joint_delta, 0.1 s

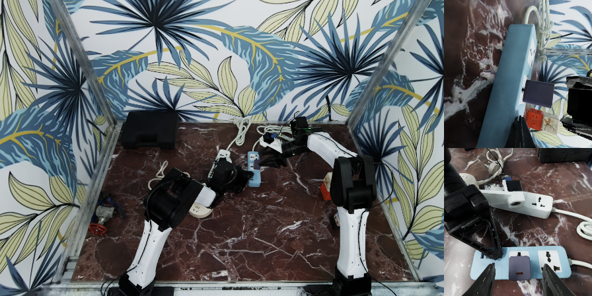R joints 7 132 106 -49 -54 -70, 467 -105 92, 4 82 -56, 100 -7 -2, 49. L joints -36 129 65 42 17 -81, 428 -63 38, 55 -76 -35, 21 -28 94, 0. Camera -112 78 890, 62 -3 -78, -1 -100 2

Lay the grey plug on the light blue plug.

R503525505510494482499 L501500497485501500500
